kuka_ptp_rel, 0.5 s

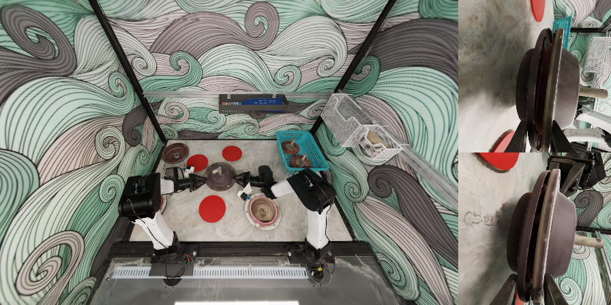R joints 29 120 47 51 -42 -105, 353 20 72, 28 92 -27, 8 26 96, 25. L joints 10 107 40 11 69 -37, 344 203 73, 35 -89 -28, 12 -26 96, 25. Camera -55 60 795, 65 0 -76, 0 -100 0

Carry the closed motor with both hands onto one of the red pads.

R: PTP_REL {A1 -0.13, A2 0.08, A3 0.08, A4 -0.05, A5 -0.12, A6 -0.07}
R: GRIP(0.0)
L: PTP_REL {A1 0.00, A2 0.11, A3 -0.02, A4 0.16, A5 -0.01, A6 -0.04}
L: GRIP(0.0)
